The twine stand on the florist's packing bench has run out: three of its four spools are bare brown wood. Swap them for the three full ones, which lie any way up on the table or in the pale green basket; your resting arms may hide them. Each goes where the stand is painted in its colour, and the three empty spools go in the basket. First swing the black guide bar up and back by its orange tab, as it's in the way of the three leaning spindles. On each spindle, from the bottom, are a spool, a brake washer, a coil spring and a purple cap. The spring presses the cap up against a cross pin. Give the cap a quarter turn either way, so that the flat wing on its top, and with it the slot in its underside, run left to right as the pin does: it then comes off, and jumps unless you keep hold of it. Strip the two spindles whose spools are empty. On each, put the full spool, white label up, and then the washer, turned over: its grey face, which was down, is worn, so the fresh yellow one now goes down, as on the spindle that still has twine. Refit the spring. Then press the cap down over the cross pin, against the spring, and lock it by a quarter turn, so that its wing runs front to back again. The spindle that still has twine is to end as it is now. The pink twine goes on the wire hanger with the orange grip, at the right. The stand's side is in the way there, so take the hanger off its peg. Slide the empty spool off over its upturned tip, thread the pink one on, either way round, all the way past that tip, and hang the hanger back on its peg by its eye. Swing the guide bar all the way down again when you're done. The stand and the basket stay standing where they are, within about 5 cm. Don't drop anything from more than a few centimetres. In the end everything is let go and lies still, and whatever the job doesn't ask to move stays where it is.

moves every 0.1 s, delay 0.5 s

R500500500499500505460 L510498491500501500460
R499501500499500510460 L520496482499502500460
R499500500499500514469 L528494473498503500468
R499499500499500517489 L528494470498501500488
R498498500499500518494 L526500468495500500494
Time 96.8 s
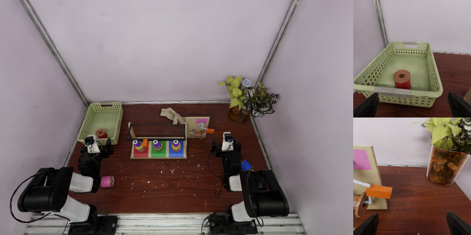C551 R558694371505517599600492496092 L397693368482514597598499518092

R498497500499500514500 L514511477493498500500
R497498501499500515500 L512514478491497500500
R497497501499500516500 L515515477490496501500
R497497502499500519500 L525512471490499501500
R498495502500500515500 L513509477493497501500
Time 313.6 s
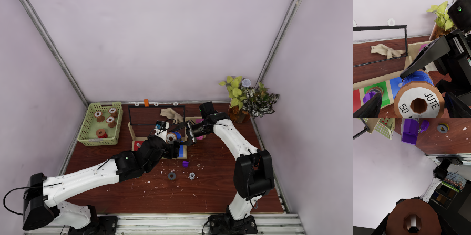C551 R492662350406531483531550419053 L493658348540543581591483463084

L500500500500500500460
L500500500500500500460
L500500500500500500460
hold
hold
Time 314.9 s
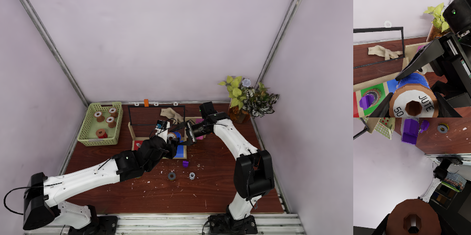C551 R492662350406531483531550419053 L494657348543542580590482461054

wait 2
R512496503
R524493506
R535493503504499497500
R541498498507497495500
R536506485510493490500
R530511478514491487500
R526514476516490485500
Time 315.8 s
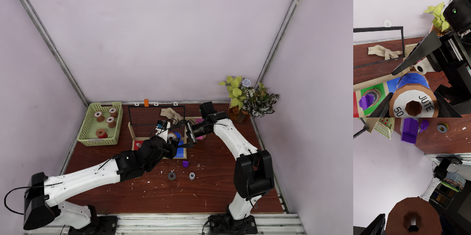C551 R493661350406531483531550419073 L494657348543543580590482461054

R525514477519490484500
R526512476521490483500
R526512475521490482500
R526513478521490482500 L497497493499499501490
R526515481520491482500 L495496486498498502490
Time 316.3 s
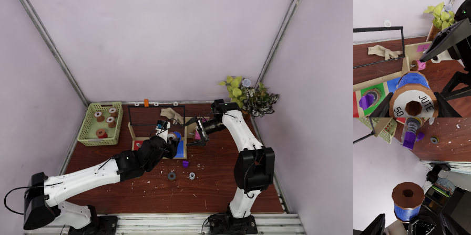C551 R505660350410541485538557427073 L494657348543543580590482461054

R525516483520491482500 L495505493493493505490
R523517485520490482500 L495514502488488508490
R522516489522490482500 L497525512485483511490
R522516491522490482500 L498541514481482515490
R521515494522490482500 L495550513479481518490
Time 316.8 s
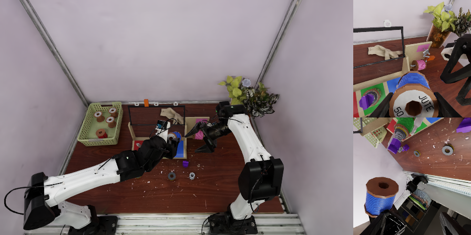C551 R513663342421560488557564449073 L494657348542543580591483461054

R520514496523490482500 L491549512479480518490
R519514499523490482500 L488545512481481517490
R519515500523490482500 L485543510482481517490
R518514503523491482500 L483542508485484516490
R517513505523491482500 L483541505487487515490
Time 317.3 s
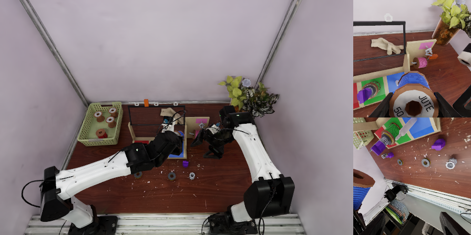C551 R520668336436577497574561471073 L499658350531555577595483474054

R516512508523491482500 L482539502491491512490
R516511511523491483500 L484535502494494510490
R513508511518494487500 L486527501496496507490
R512508512518494487500 L488523500497497507490
R512507513520494486500 L491520499497497506490
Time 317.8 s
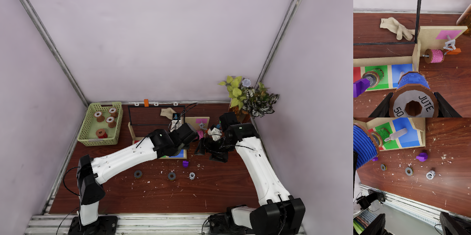C551 R526672333452587511587549495073 L501670357510572568600492494054

R512509512522493484500 L492517498497498505490
R513506513522493484500 L492517498497498505490
R511503514519495487500 L492517498497498506490
R511503515518495488500 L493515498498498505490
R511504514518495488500 L494512499498498505490
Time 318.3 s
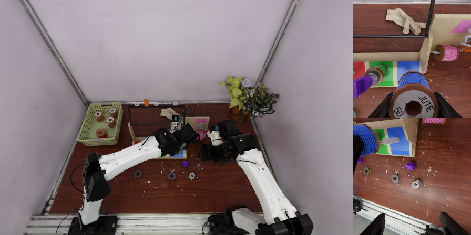C551 R530676334464590526593534513073 L499676359503576565600497499054

R508502512515496490500 L494507499499499504490
R507500512514497491500 L496501500
R507499512514497491500 L497498500
R506501510511498493500 L498497501
R505499509509499495500 L498497501
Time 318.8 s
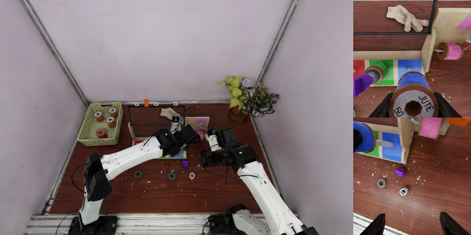C551 R532680334474587541595516527073 L498679358501577564600499500054

R504497509507500497500 L499497501
R503498508505501498500 L500497500
R503499507504501498500 L500498500
R503499506504501499500 L500498500
R502499505503500499500 L500498500
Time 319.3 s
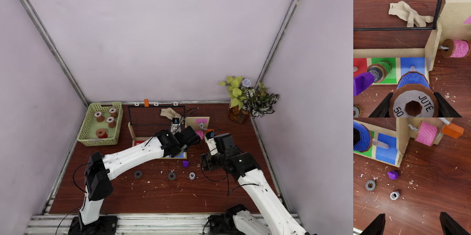C551 R534681335479584550594504533073 L497681358498578563600502501054

R501499503
R501499503
hold
hold
hold
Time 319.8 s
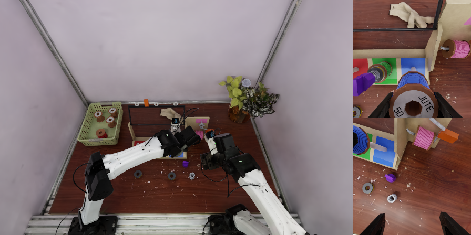C551 R535681337480583553594501533073 L497680358498577563600502501054

hold
L500500500
L500502501499500499490
L500504502
L501504503
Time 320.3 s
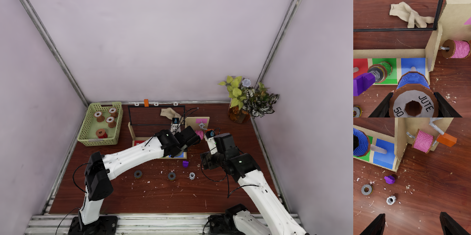C551 R535681338480582554594500534073 L497681358498577563600502501054

L502506503
L504506502
L505506502
L505507502
L505505502
L504504501
L505502501
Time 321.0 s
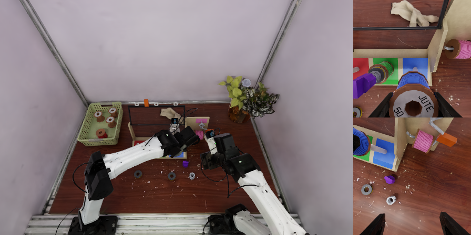C551 R535681338480582554594500534073 L496682359496578563600503502054

L504502500
L504502500
L504502500
L504503499
L503503499
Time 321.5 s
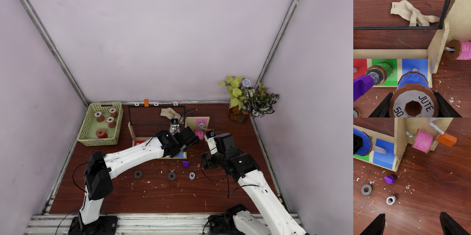C551 R535681338481582554594500534073 L496684360497577563600502502053

L502503499
L502502499
L501502499
hold
hold
L500503500
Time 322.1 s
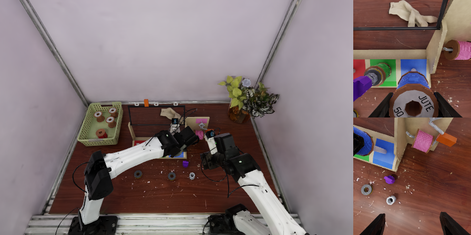C551 R535681338481582554594500534073 L497684360498577563600501501053

L500505500
L500507501
L500507501
L501507502
L501507503
L500506503
L500505503
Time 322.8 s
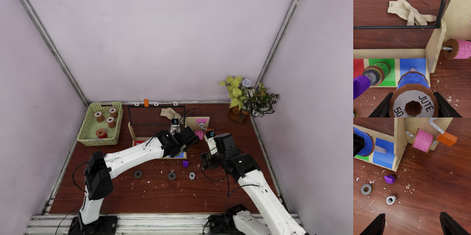C551 R535681338481582554594500534073 L497684360499578563600501501053

L500504502
L500504501
L500504501
L500504501
L500504501
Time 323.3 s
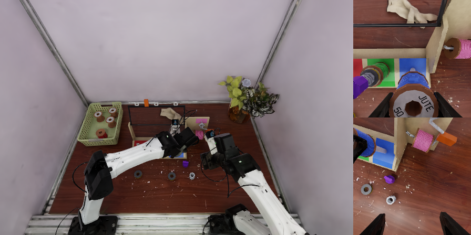C551 R535681338481582554594500534073 L497686360499578563600501501053

L500504500
L500503500
hold
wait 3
R508495498 L500506502
R517491496500501500500 L500511504
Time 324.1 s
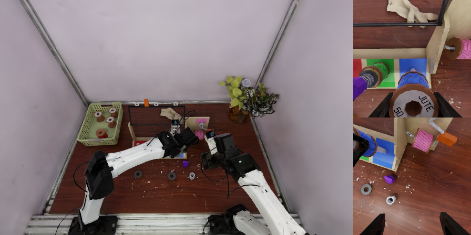C551 R535681338481582554594500534073 L497687360498578563600501501053

R527484492 L500516506
R530476489 L501517508
R521475491503496501500 L501513506
R519474490503493500500 L500515505
R520475487502492500500 L501516505
R520476488502493500500 L500518506
R513479490502492501500 L501519506
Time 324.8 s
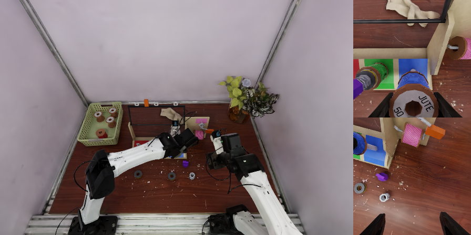C551 R543680337485583553596500528073 L497690362498578563600501501053

R501486492501491501500 L501520507
R494490495501491501500 L501519507
R492491497502493501500 L501520507
R493491499503495501500 L501519507
R494490500503497501500 L501518506
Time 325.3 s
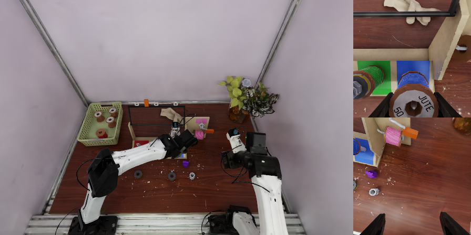C551 R556673334487583555597499525073 L497696364498578563600501501053

R495491501503497501500 L501517506
R496492501502498501500 L501511504
R498495501 L501506502
R498498500
hold
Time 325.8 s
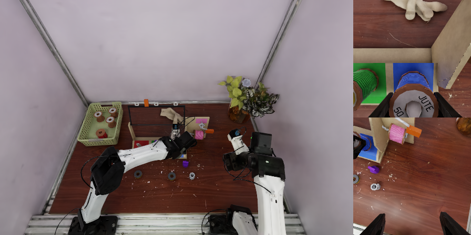C551 R556672332484583554595499530073 L497704367498578563600501501053

L500500499500500499521
L500500500500500499521
L500500499500500500519
L501498500
L500498500
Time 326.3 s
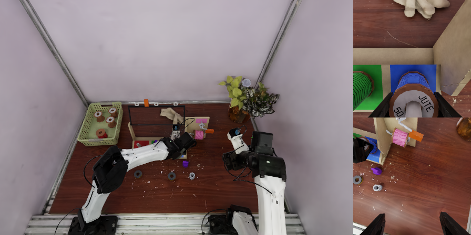C551 R555669332482582555595499532073 L497707368498578563600501501053

L500498500
L500498500
L500498500
L501487493
L502477486
L502464480
L503451477
L502453482502500497500
L497451482503499497512
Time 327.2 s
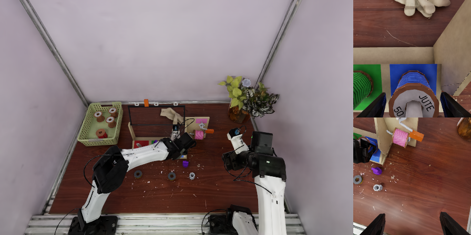C551 R555669332482582555595499532073 L497708368498578562600502501073

L491455479502498499512
L492464483502498500507
L488463479502498499500
L482462476502497499500
L477461474502497499500
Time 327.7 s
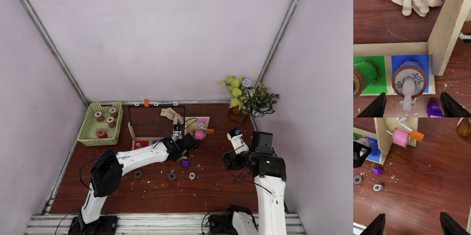C551 R555669332482582555595499532073 L498700362499579561600502499075

L465469480501496500500
L455479488499496501500
L448487495498495502500
L461491499498496502500
L464494501498497500500
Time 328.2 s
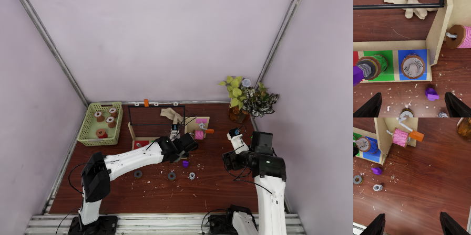C551 R555669332482582555595499532073 L496689354500579561600500499084

L464498502497499500500
L457500503496499500500
L456497508497499498500
L459496509498500497500
L461498508497501498500
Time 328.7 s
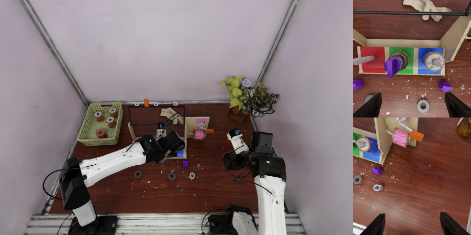C551 R555669332482582555595499532073 L481682351497580560600501504084

L462499510497501498500
L462500510497501498500
L462501510497502498500
L463501510497502498500
L464501511497502498500
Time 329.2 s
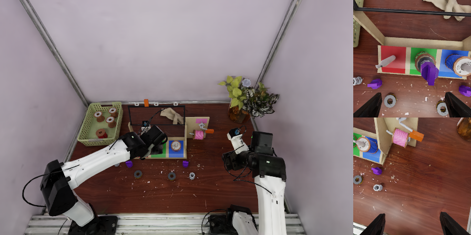C551 R555669332482582555595499532073 L463683354493583555600502509084

L465502512498502498500
L465504513498503498500
L466504514498503498500
L466503515498503497500
L480501510499504497500
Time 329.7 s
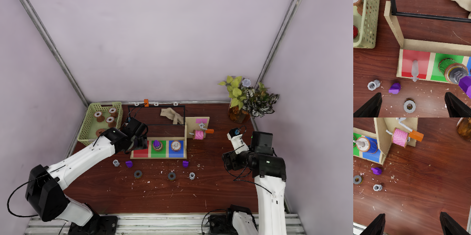C551 R555669332482582555595499532073 L445685359492586550599502513084

L481504511499504498500
L479507514498503498500
L471510518497502498500
L465511521497501499500
L468508524498502499500
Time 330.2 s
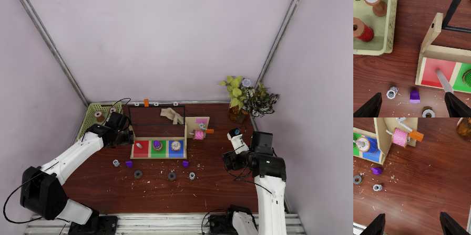C551 R555669332482582555595499532073 L427687365491589545599502517084

L470504526500503498500
L482500520501503498500
L481501519501503498500
L478502521500503498500
L471505525500502498500
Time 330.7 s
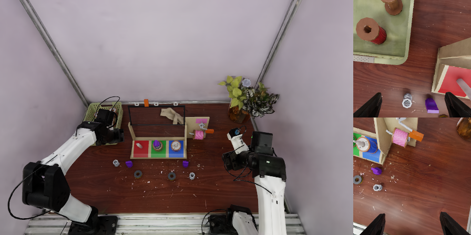C551 R555669332482582555595499532073 L414693369491592539598502519084

L465507525499500499500
L466508523498501499500
L470507523499502499500
L481504516
L487509512499502498500
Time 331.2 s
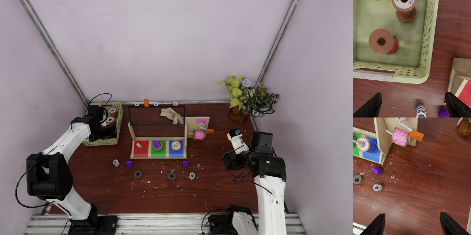C551 R555670332482582555595499532073 L402695377491593536598502519084

L492511512499502498500
L493513514
L492513513
L495507511
L498504511
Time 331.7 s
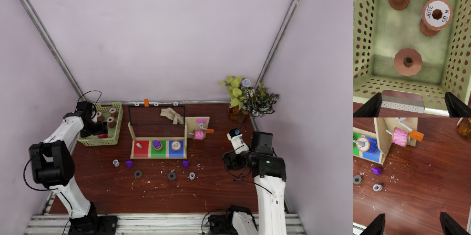C551 R555670332482582555595499532073 L388700384490594534597503522084

L500502512503501499500
L500504511503501499500
L500506511
L500507510
L500507509
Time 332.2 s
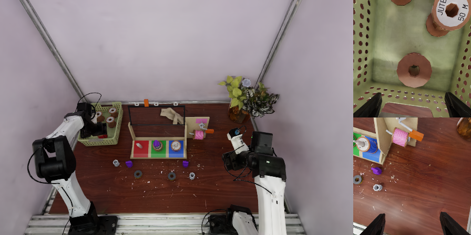C551 R555670332482582555595499532073 L385706386491595530598503522084

L501506508
L501503506
L501502505
L502502504
L502502503
